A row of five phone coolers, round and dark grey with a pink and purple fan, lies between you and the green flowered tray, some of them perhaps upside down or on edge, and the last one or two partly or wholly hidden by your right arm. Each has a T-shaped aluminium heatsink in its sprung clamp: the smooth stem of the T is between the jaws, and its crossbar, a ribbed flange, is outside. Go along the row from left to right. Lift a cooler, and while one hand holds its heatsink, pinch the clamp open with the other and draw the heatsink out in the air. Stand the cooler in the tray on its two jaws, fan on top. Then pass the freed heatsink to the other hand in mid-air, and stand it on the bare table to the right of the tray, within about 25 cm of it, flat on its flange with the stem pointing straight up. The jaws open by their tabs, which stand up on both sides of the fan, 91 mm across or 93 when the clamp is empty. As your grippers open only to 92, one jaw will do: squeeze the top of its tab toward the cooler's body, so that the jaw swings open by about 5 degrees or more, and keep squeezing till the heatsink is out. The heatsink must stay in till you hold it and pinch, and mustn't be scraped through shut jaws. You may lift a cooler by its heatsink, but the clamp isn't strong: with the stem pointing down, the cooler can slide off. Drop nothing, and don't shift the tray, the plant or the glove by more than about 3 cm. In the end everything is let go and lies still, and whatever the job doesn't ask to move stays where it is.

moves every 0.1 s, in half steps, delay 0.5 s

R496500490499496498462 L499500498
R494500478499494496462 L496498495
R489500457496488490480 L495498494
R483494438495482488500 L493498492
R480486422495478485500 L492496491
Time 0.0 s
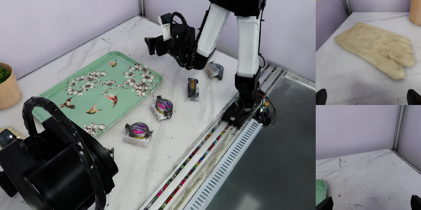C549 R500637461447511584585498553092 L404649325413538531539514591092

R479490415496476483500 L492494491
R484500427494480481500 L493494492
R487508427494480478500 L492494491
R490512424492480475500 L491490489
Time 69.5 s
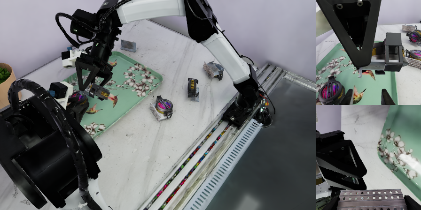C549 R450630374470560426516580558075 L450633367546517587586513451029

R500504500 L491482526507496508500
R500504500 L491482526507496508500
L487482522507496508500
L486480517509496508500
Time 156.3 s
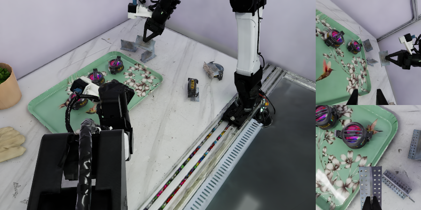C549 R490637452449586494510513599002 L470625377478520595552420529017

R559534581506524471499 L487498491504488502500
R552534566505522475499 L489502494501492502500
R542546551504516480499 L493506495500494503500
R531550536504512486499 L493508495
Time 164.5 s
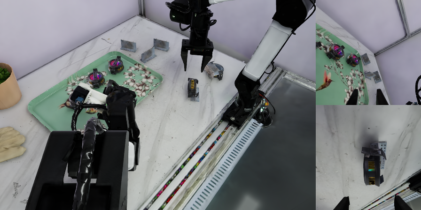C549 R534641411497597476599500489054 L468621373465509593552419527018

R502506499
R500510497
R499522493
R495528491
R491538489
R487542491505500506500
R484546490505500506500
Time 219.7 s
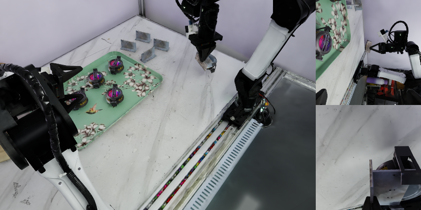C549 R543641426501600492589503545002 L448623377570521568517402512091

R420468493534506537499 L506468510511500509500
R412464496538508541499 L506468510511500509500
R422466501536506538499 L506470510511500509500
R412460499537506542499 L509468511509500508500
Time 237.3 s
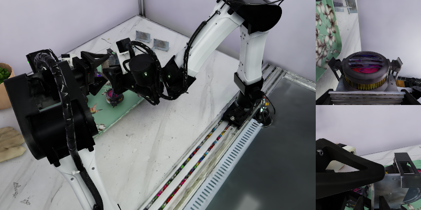C549 R463623391423514562564520575018 L464624395569519570516402511075

R559510489501484480500 L500494500
R547516512502472472500 L500494500
R533522517501460467500 L498494501
R522532523501454462540 L501496502505502503490
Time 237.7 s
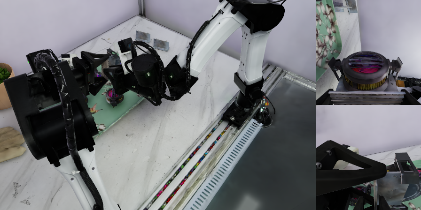C549 R465621388422513561562521575018 L464624395569519570516402511075

R521538519503448458540 L503498500507502508490
R519542510503442455540 L504500499510504512490
R521546503503440452535 L504504499514504517490
R523550499503438452526 L509506498518506521490
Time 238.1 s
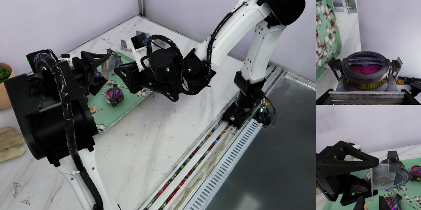C549 R474617386417516553556521580018 L464624395569519570516402511075

R524550495501436452510 L511510498522508526490
R524542495499434456500 L514510498527510532490
R523526493496434459500 L516512500531510536490
R525516489496434461500 L517514498534512539490
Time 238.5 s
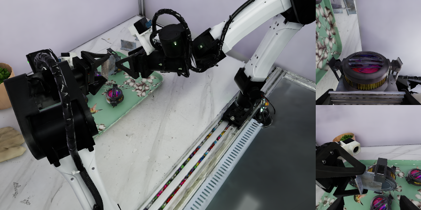C549 R477614393410526536541517589075 L464624395569519570520402507075

R528512486494432463500 L516514500535512541490
R531516487494432463500 L516512500537512542490
R533526490493434461500 L516514500537512542490
R536534487490434458500 L516516500538512544490
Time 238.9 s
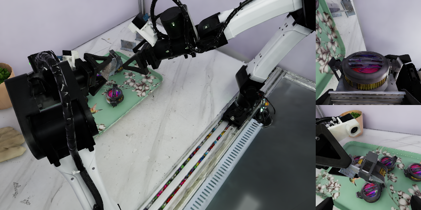C549 R481618399411543515522511597092 L465625394569520570531405496075

R539534484489436459500 L517514501538512544490
R527542474488444465500 L515512503539512543490
R517550464486454472500 L514510501537510540490
R511552461486466475500 L511506501530508532490
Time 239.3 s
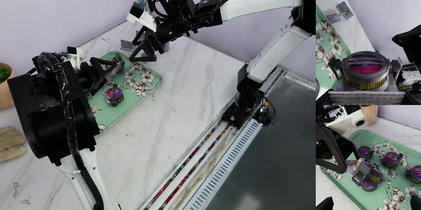C549 R483614403416554494499509600092 L467628394569521569547414479075

R512540468487478482500 L510506502530508535490
R510522475490486488500 L513504502533510538490
R509512479491490492500 L514506501537512542490
R508512482491490492500 L516508500537512542490
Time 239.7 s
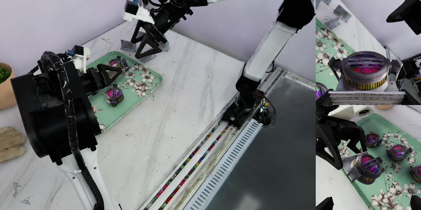C549 R484616406428565476477511597092 L469631393569523569561430463075

R507512483488492492500 L511504501530508532490
R507512483488492492500 L510502502529508530490
R505510485491494492500 L510500502530508532490
R505510490493496495500 L511500504532508533490
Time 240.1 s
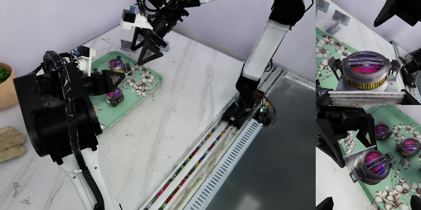C549 R485620404434569469470514594092 L470632393568524569568443453075

R503504495 L513502502532508533490
L510498502522506526490
L505492503514504517490
L503488503509502511490
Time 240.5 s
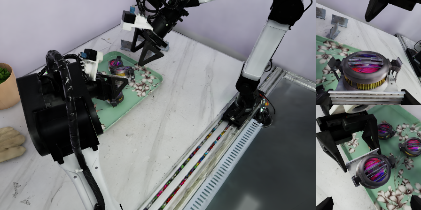C549 R485621403436569466468516593092 L472635393568526569573464442075

L503488503507502505490
L503488503
L503488503
L503488503
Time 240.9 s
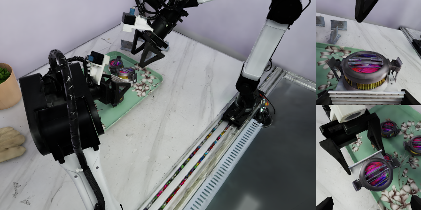C549 R486621402438569463467519592092 L474637393567526570574481436075

L501488502
L500490503
L500490503
L498490501
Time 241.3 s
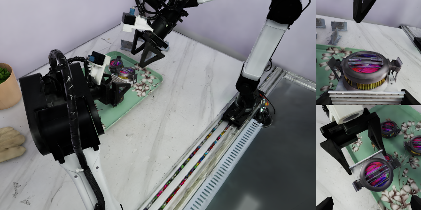C549 R486621402438569463467519592092 L474637393567527570574484435075

L498490501
L500490503
L498490501
L498492501
L498494501
L498496501
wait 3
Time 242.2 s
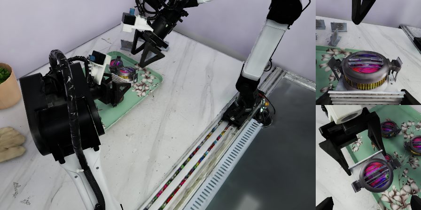C549 R486621402438569463467519592092 L474637393567526570574485435075

hold
R497506500
R495510497
R489522494
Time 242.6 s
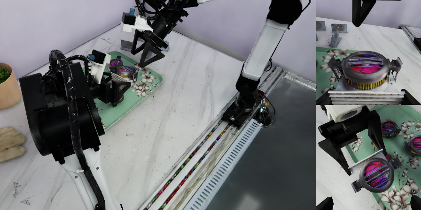C549 R486621402438569463467519592092 L474636393567526570574486434075

R484530490
R478536487499500498500
R475532490
R478524493
R482518494
R485514495
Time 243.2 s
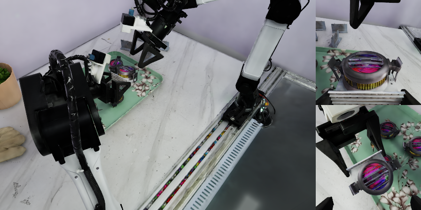C549 R484623401437569463467519592092 L474636393567526570574486434075

R485516495
R485516495
R489514496
R492512497
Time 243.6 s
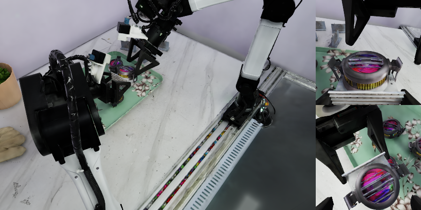C549 R481628399438569462466521592092 L474636393567526570574486434075

R492514497
R495512497
R496510498
R499506498
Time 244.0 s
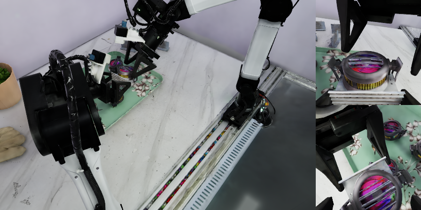C549 R479629398438568462466520592092 L474636393567526570574486434075

R499504498
R500506500502500499494
R500506500502500499494
R500506500
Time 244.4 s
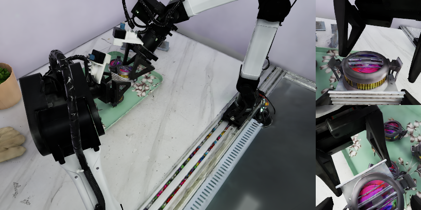C549 R478631398437568462466520592092 L474636393567526570574486434075

hold
hold
hold
R500500500500500500460
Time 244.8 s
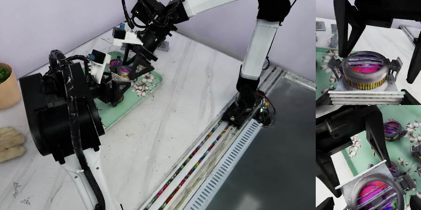C549 R478631398437568462466520592088 L474636393567526570574486434075

R500500500500500500460
R500500500500500500460
R502500499499500498460
R502500499499500498460
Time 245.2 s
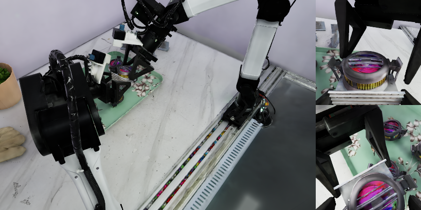C549 R478631398438569463466520592086 L474636393567526570574486434075

hold
hold
hold
hold
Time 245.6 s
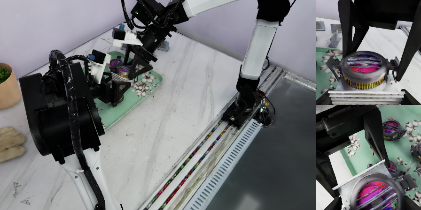C549 R478631398437569463467519592071 L474636393567526570574486434075

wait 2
L493498492
L487498485
L474494467
L461488452
L460480442493498492490
L465476438488498484490
L495472451482500470490
L521472466479502460490
R498498507504502502490 L535484480470500450490
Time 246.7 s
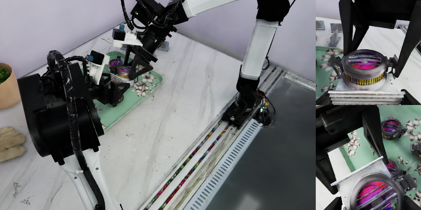C549 R478632398438569463467520592071 L473635391567526569574485434075

R496500514505504503490 L541498486462500443490
R497506524508510503490 L542498490460498442490
R501512531510514502490 L540492494462498443490
R503522543513522502490 L539488496463496445490
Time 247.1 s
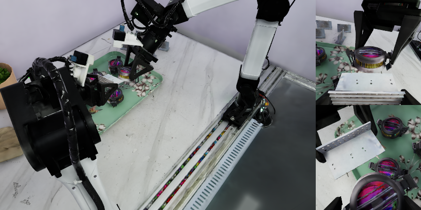C549 R478632398439569462467521592071 L465631385566525571575482437075

R502522551515526503490 L536482498464496446490
R499520567517532504490 L534480500464494446490
R497514576521538506490 L531478499464494446490
R496514580522540507490 L531480499466494448490
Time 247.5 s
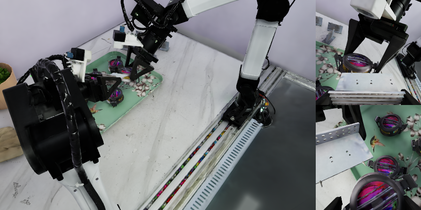C549 R479633398439571463468521593071 L469626384570518569569459441075

R496514580523540509490 L530480501467494449490
R494516576522536510490 L525484502468492454490
R492518573520534511490 L520488504471490457490
R489522560518526511490 L514494507472488461490
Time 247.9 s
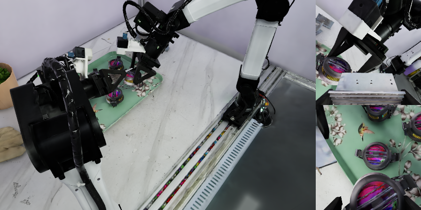C549 R482641403441576474480517596071 L475623385573510568554431451075

R485524550515522511490 L511500506477488467490
R484520540512516511490 L505508506479490473490
R483516533509512511490 L502512506482490479490
R484508527508508512490 L501516507483488483490
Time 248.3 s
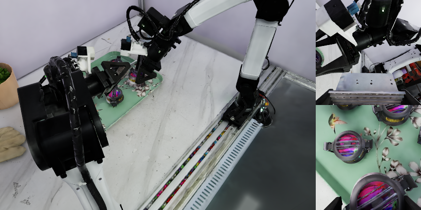C549 R484648411441580490496510599071 L480617384575502566537415461075

R483506526506508513490 L501522507484488485490
R486506523506506513490 L501522507485490486490
R487506522505506512490 L498520507487490488490
R487504522505506512490 L495522507488490489490
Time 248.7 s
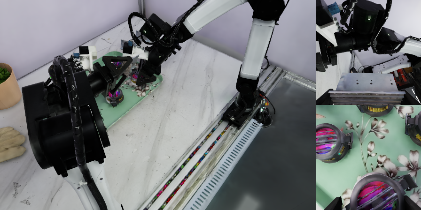C549 R485654415441581498503505600071 L482614384575498566525409468075

R486504520505506512490 L495522507488488489490
R489504518505506509490 L498524507489488491490
R493504517504506507490 L498526507491490492490
R496504517502506506490 L497526505492490494490
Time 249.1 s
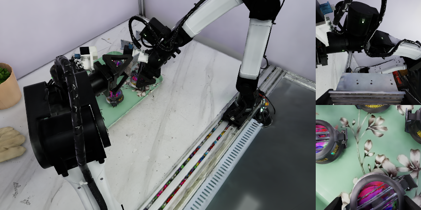C549 R484657416441580499504504600071 L483613385574497567521406472075

R497504515504506505490 L495526507492490494490
R499504514504506505490 L495526507492490494490
R499504514503506503490 L495524507490492495490
R500504513 L497520505495494497490
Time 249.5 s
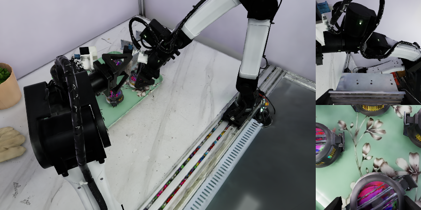C549 R483658417438579500504504600071 L483613385574496567519405474075

R502506511 L497516505496496498490
R502506509 L498514501
R502506506 L500508500
R504506505
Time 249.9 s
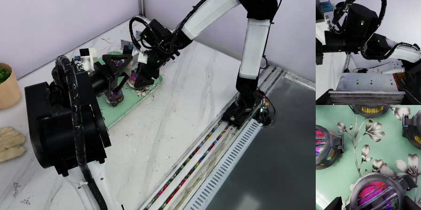C549 R482657417437578500505503600071 L483613385572496569518405475075

R505506503
R506506500
R506506500
R506504500
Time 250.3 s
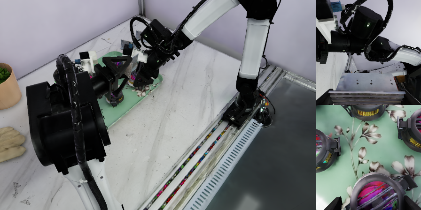C549 R482657418436577502506503600071 L483616386570497571517404478075

R506504500
R506504500
R506504500
R504504499
R504504499
R504504499
R504504499
R504504499
R504504499
R504504499
R504504499
R503502497502500499522
R502502496500500500522
R500500494500500500520
R485484492498498507500
R472470492499498514500
R468466491499498514500
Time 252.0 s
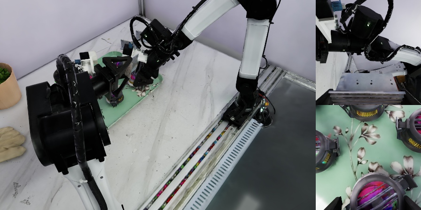C549 R482657418436577502507503600071 L483616386570497571518404478075

R470456489499496517500
R471444491499496517500
R472422492499496517500
R471398491499496520500
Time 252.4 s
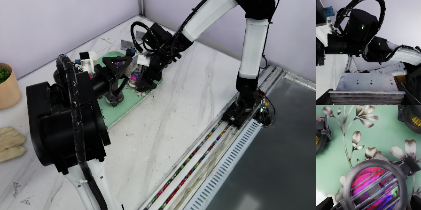C549 R486662419442581504509501600092 L483616386570497571518404478075

R470366486501488526500
R468348485503482531500
R470374484501482528500
R476388473502472530500
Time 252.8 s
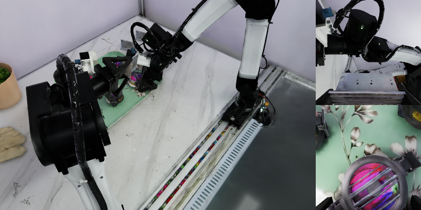C549 R487663419444583504509502600092 L483616386570497571518404478075

R481396463501460531500
R485386455503450537460
R484374453504444541460
R482372449505440543460
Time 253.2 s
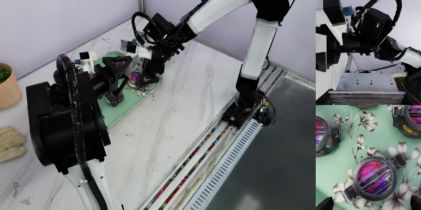C549 R488652418442581504507500600092 L483616386570497571518404478075

R483374446505438543480
R486374444505438543489
R489372441507438544500
R493370440505438546500
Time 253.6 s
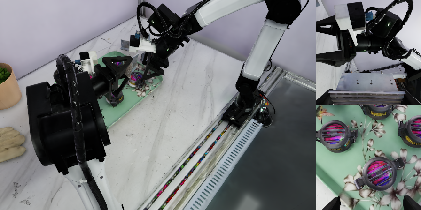C549 R490644416438579496493499600064 L483616386570497571518404478075

R496370440505436546500
R499372440504436544500
R502376441504438541500
R500396448502452536500
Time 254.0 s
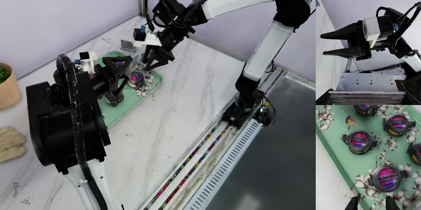C549 R492635411434573483469494595033 L483616386570497571518404478075

R502406451500456534500
R505414454498460531500
R503412458498462531500
R497418463495470528500
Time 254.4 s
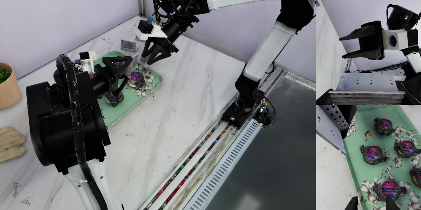C549 R493625406432567468447486584033 L483616386570497571518404478075

R491434463495474525500
R486446462493480522500
R480450462493482522500
R477450461493482522500
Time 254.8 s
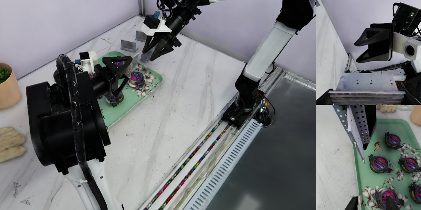C549 R494618402435563458434480572033 L483616386570497571518404478075

R475450458493482522500
R473448460494482524500
R474446467494484524500
R476444473494488524500
